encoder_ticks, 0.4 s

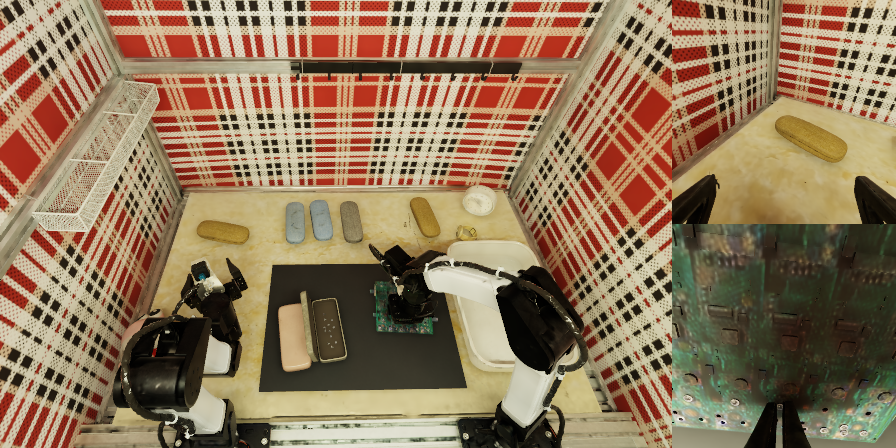R joints 34 106 67 -51 0 30, 262 -121 22, -1 0 -100, 6 -100 0, 3. L joints -1 89 10 76 -26 -5, 349 369 137, 91 40 -7, 41 -91 8, 92. Camera -128 80 895, 64 -3 -77, -2 -100 1
2436,3256,2812,1463,2047,2395,3,2039,3065,2158,2911,1751,1988,92

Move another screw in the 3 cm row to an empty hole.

2420,3193,2813,1442,2048,2379,0,2039,3065,2158,2911,1751,1988,92
